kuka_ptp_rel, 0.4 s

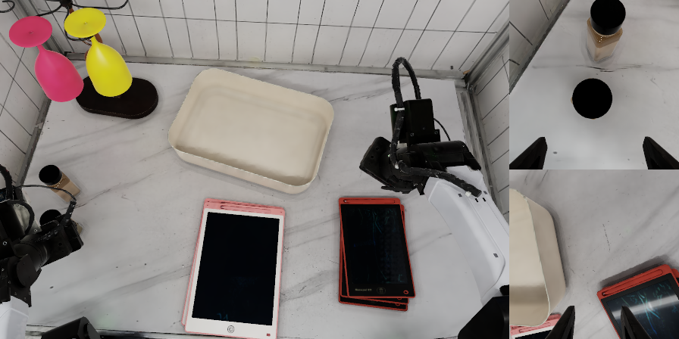R joints 9 92 75 -48 0 38, 377 -243 153, 40 7 -91, -43 -87 -25, 40. L joints 25 46 36 -47 0 -6, 202 393 131, 50 21 -84, 46 -88 6, 84. Camera 14 -3 877, 43 1 -90, 5 -100 1

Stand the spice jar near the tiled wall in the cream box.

R: PTP_REL {A1 0.03, A2 0.11, A3 0.27, A4 -0.06, A5 -0.21, A6 -0.08}
R: GRIP(40.2)
L: PTP_REL {A1 -0.02, A2 0.07, A3 -0.06, A4 0.09, A5 0.13, A6 0.20}
L: GRIP(85.0)
